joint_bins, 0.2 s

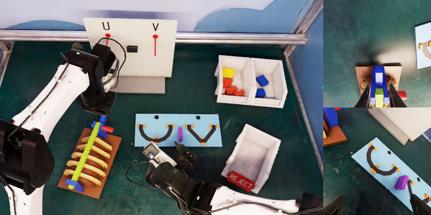R joints 60 84 35 6 33 -1, 253 -45 83, 77 24 -59, 53 -75 39, 96. L joints -20 123 113 -79 0 -4, 391 155 113, 1 0 -100, -29 -96 0, 28. Camera -2 -3 859, 48 -4 -88, -2 -100 3

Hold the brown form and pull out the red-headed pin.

122 144 140 143 107 98 254 128 128 128 128 128 128 70
